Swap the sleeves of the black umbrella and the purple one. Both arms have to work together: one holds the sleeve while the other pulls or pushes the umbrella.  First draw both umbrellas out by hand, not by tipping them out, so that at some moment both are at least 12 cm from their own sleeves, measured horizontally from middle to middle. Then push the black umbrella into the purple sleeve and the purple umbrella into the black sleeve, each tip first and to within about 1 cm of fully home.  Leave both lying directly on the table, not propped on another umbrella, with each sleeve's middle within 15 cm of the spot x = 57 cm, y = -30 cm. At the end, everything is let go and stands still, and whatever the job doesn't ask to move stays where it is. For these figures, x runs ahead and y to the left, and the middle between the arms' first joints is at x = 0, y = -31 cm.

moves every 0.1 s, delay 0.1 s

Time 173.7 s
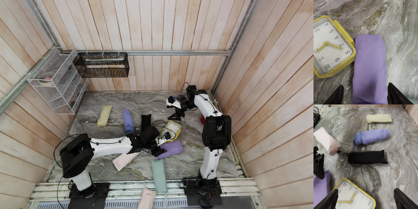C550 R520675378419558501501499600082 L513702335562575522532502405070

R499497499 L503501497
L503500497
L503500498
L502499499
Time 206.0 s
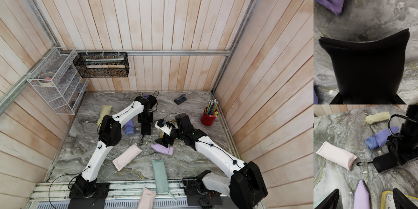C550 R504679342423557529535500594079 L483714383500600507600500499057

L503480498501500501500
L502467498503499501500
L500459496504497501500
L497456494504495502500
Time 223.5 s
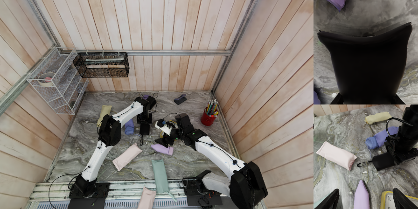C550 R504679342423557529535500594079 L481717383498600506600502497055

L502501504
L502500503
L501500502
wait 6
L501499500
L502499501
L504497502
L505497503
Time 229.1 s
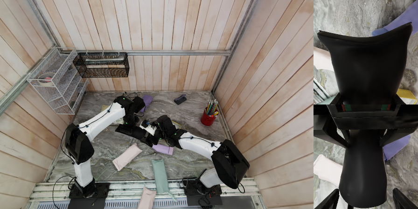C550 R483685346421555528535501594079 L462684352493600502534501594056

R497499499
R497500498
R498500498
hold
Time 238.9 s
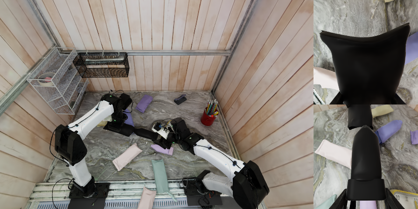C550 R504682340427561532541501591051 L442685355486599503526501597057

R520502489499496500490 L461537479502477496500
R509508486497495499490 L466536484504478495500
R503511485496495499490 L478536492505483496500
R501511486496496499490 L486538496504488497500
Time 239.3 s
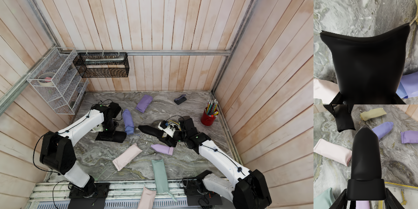C550 R508680340426559533540499591051 L429696347488599500504501600057

R502511488496497499490 L494541501504493497500
R502511489496498499490 L498544503503496498500
R502510490497499499490 L500541504503497498500
R502506493 L501540505
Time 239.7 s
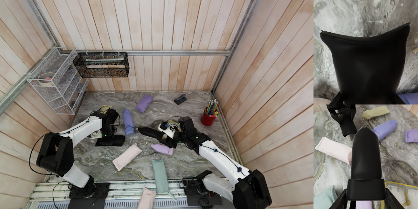C550 R509682338426560531539501592051 L427708346490599502499498600057

R500502497 L500533503
L499526501
L499517500
L498513498
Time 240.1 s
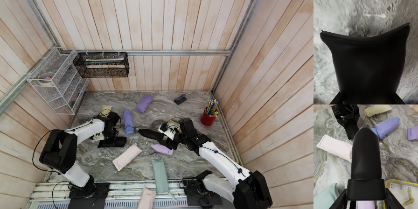C550 R509682337426561530538501592051 L428714348491600505498495600057

L497512495497499501500
L496511493496499501500
L496511492496499501500
L496510492496499501500
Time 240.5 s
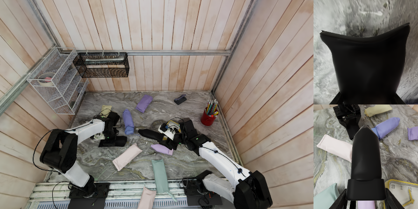C550 R509682337426561530538501592051 L428715348491600505498495600057

L496509493497499501500
L498506495
L499502498
hold
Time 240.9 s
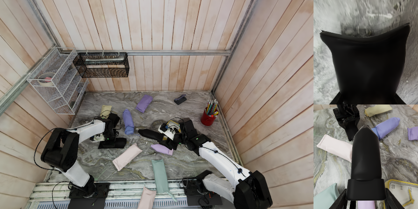C550 R509682337426561530538501592051 L427717346491600502497497600057

hold
hold
hold
L500500500500500500524
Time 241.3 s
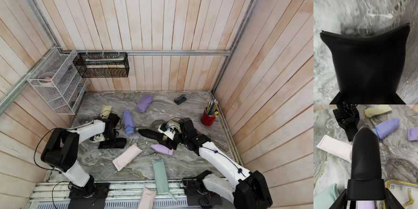C550 R509682337426560530538501592051 L427717346491600502497497600057

L500500500500500500524
L500500500500500500515
hold
hold
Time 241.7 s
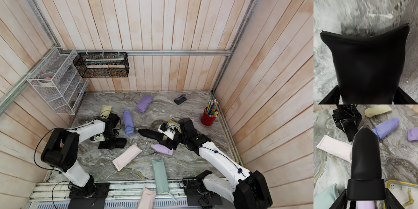C550 R509682337426560530538501592051 L427717346491600502497497600080

hold
L500493500
L500487500
L501470501
L502454502
L502443502
L501441498
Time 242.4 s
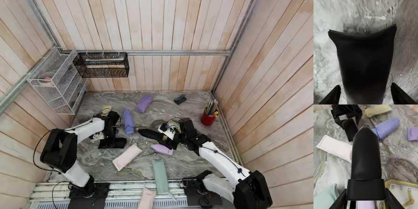C550 R509682337426560530538501592051 L428708349491600504497496600080

L499451492
L499460489497501501500
L499467489497501501500
L499469491
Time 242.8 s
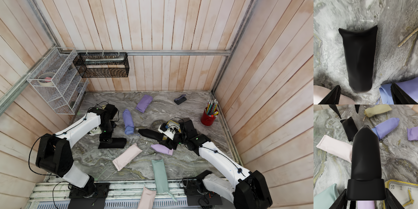C550 R509682338426560530538501592051 L428696348491600503497497600080

L500469494
L501469495
L507473506500509503500
L511478516501517505500
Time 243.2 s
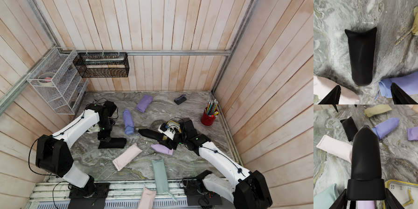C550 R509682338426560530539501592051 L428689349491600502497497600080

L522491537501533510500
L529504551501547515500
L535511564504557518500
L537511572508562519500
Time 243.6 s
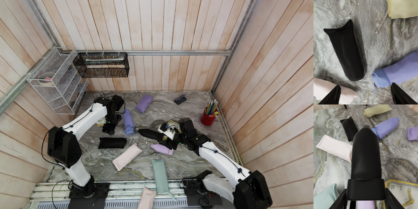C550 R509682338426560530539501592051 L438690362483598506533499594080

L538507578513564517500
L539504583517565516500
L541504586520566514500
L545503588522566512500
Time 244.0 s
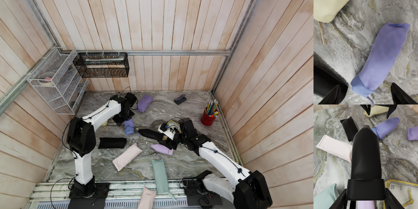C550 R509682338426560530539501592051 L449697382482595527581499559080

L549502591524567509500
L554500593526567506500
L556497591527566501500
L554494589528564498500
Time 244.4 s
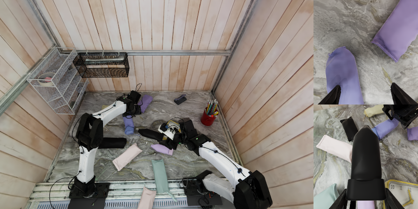C550 R509682338426560530539501592051 L462705405500589546600499500080

L546489573525554496500
L540485557522544496500
L532480534517530497500
L525478521514519497500
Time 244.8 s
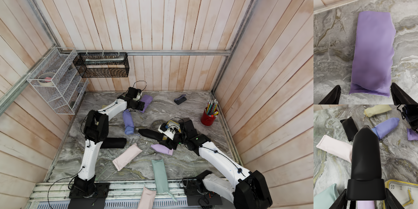C550 R509682338426560530539501592051 L469708422524582552592499460080

L518479513511512497500
L514481512509508497500
L512483511509506498500
L511483511508505498500
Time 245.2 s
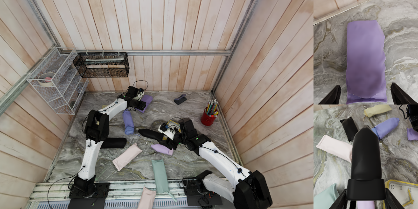C550 R509682338426560530539501592051 L472707423529580553588500453080

L509484510507503498500
L507488508505502498500
L504494504503501499500
hold
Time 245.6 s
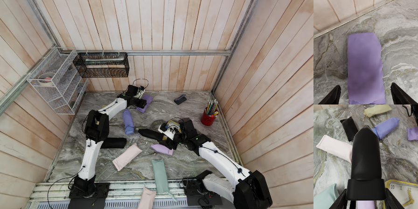C550 R509682338426560530539501592051 L473703426531576557587501451080

L500502499
L499503499
L499503499
L499502499
L500502499
L499503499
L499502499
L499502499
L500502499
L500507501
L501511503499498500500
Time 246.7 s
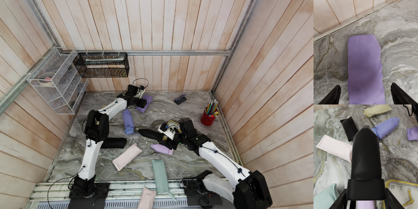C550 R509682338426560530539501592051 L474703426532576557587501450080

L503521507
L505527511500497500500
L506528513502496499500
L507526514502496499500
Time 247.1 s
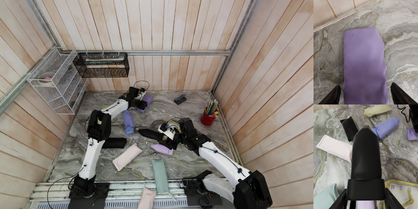C550 R509682338426560530539501592051 L474713427531578555587500451080

L507515512503496499500
L506506511504497499500
L504497509504497498500
L503496506503498499500
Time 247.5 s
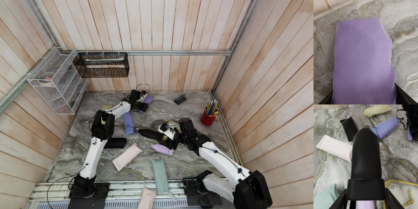C550 R509682338426560530539501592051 L476718429530577556588500452080

L502496505503498499500
L501496505502498499500
L501496504502498499500
L501497504
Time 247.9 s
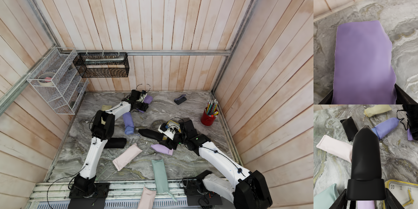C550 R509682338426560530539501592051 L476718430530577556588500452080

L501497503
L501498502
L501498501
hold
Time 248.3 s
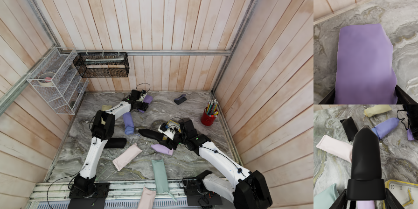C550 R509682338426560530539501592051 L476717430530576558589500454080

hold
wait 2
L500500500500500500495
L500500500500500500495
L500500500500500500494
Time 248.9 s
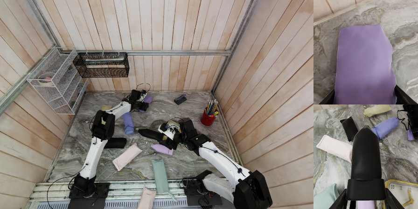C550 R509682338426560530539501592051 L476717430530576558589500454076

L500500500500500500494
L500500500500500500494
L500500500500500500494
L500500500500500500494
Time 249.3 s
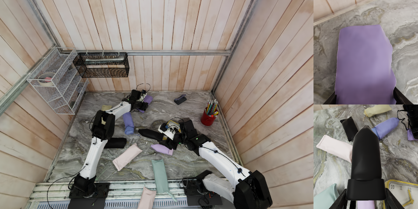C550 R509682338426560530539501592051 L476717430530576558589500454069

L500500500500500500494
L500500500500500500494
L500500500500500500494
L500500500500500500494
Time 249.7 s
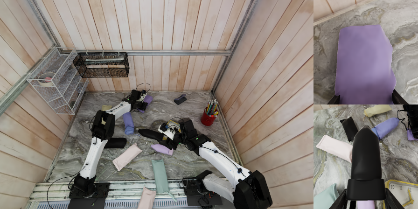C550 R509682338426560530539501592051 L476717430530576558589500454059

L500500500500500500494
L500500500500500500494
L500500500500500500495
L500500500500500500495
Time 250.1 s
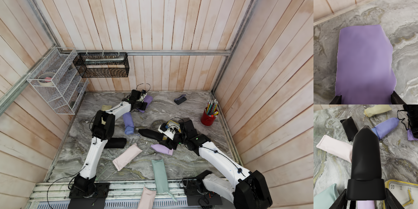C550 R509682338426560530539501592051 L476717430530576558589500454057

L500494500500500500507
L500487500
L500471500
L500457500
L497448494500502501500
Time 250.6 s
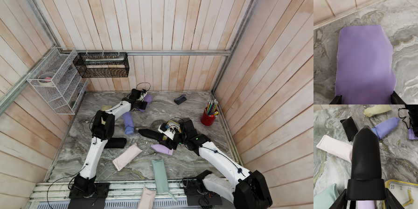C550 R509682338426560530539501592051 L477713432530576558589501454057

L493445487499505501500
L484452469499513501500
L478453457500520500500
L472456442502529499500
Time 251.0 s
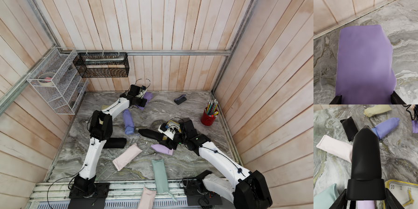C550 R509682338426560530539501592051 L475704424533578553585500447057

L467459439504534498500
L467463435505538497500
L471466431506541496500
R500500506500496500490 L474468425505543496500
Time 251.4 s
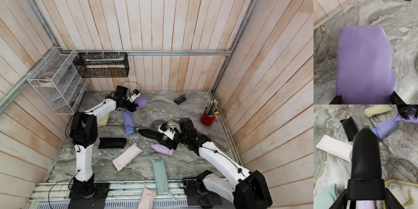C550 R509682338426560530539501592051 L461695407547578542566500425057

R500501513500493501490 L475471419503545496500
R500500529501486503490 L474473417502545495500
R499492543504480506490 L474476414500544495500
R497486551506474510490 L477479415499541494500
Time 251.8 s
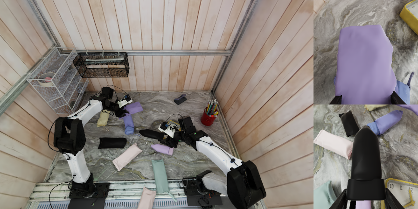C550 R511688346426563523533504594051 L451688389560576524534503406057

R496486548507471512490 L480480418498538494500
R495488535505472513490 L490486430497530493500
R494490523503474512490 L497491442497524493500
R488490508500479511490 L508494457497516493500
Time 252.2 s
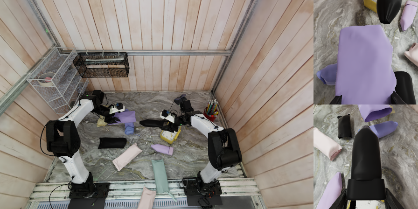C550 R511688366419558510512499599051 L445687374565576505505503400057

R483489500498484510490 L515495467497510493500
R483489491496489509490 L517492476497506493500
R483489489495493507490 L516489481498504494500
R488490489495495506490 L513486484499503494500
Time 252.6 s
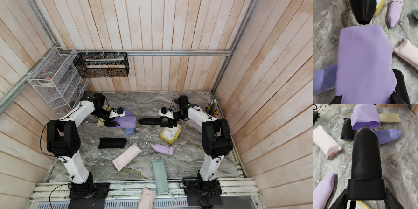C550 R508687369416555502500496600051 L447689369565576500498501400057

R492490491495497506490 L508487485498501494500
R495490494495497506490 L505487485498501494500
R496490494495498506490 L505487485497500494500
R496490494494498505490 L505487484497500494500
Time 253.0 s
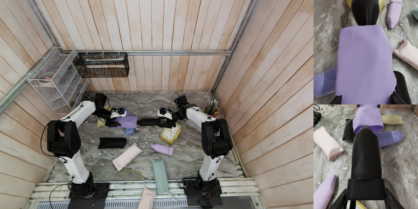C550 R506687368416554502499496600051 L448689369565576500497503400057

R496491494494498505490 L505487484497500494500
R497492494495498505490 L504489487497500495500
R498495495496499504490 L503493491497500497500
R499498496497499502490 L501498494497500498500
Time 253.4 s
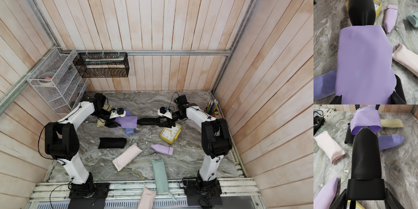C550 R505685367414551499498498600051 L449685367569573500497503400057

R500500498 L500501496
L499501498
hold
hold
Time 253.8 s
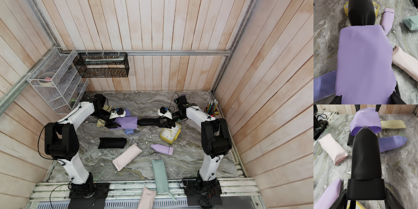C550 R505685366414550497497501600051 L449685365570572498497500400057

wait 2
R500500501502500500490 L501501502500502501500
R499500501504500501490 L502501503499503502500
R498500501504500501490 L502500503
R497501500 L503501505
R497501497 L503505504
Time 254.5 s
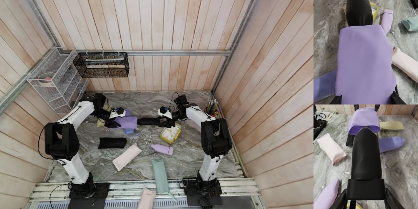C550 R505685368413549499497498600051 L450684365570572497496499400057

R496502495 L503506504
R496503494 L503506505
R496503494 L502506505
R497502494 L502506505
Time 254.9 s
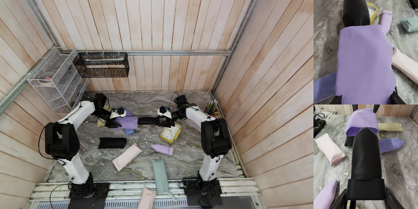C550 R504685368413549499497496600051 L451684365570572496495499400057

R498502494 L501506506
R498503494 L500506506
R499503494 L500506506
R499501495 L500506506
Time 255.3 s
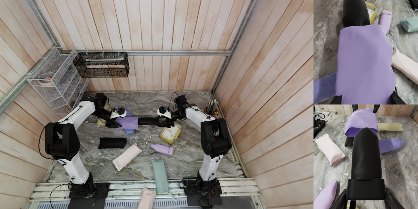C550 R504686367413549498497498600051 L451684365570572496495499400057

R500498498 L500505506
R500496500 L499503505
R501497500 L499502504
R501498500 L499501502
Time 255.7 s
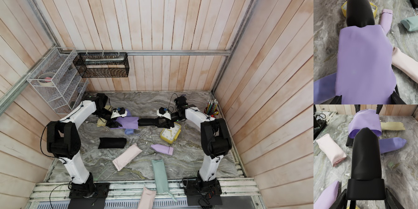C550 R503685367413549498497498600051 L451685366569572495494499400057

hold
hold
hold
hold
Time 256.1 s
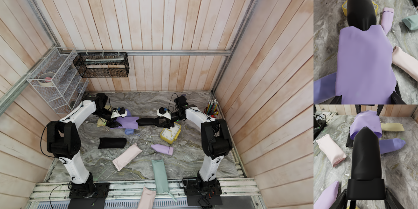C550 R503685366413549499497497600051 L451685366568573496494499400057

R500502500 L500499500
R499503500 L501498501
R499503500 L501498501
R498502500 L502499500
R499501501
hold
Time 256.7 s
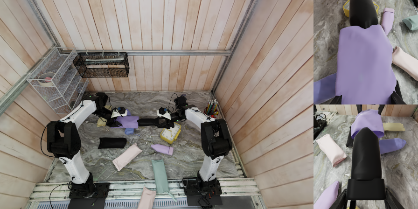C550 R503685366413549498497497600051 L451685367568573496494500400057

hold
hold
hold
hold
hold
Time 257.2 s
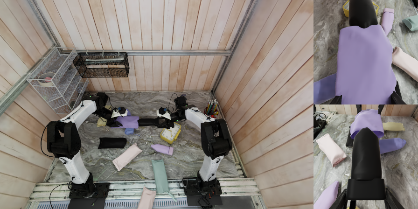C550 R503685366413549499497497600051 L452685366568573496495500400057

hold
R498500500 L501501499
R497499501 L502501499
R495499500 L504501499
R495499501 L505501499
R496499501 L505501500
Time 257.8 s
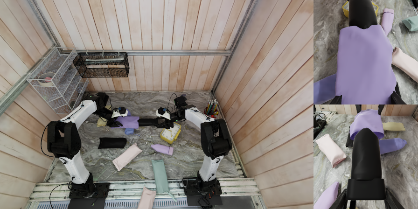C550 R502685366413549498497497600051 L452685366568573495494499400057

R496500501 L504501500
R496500501 L504501500
R496500501 L504501500
R495500501 L505501500
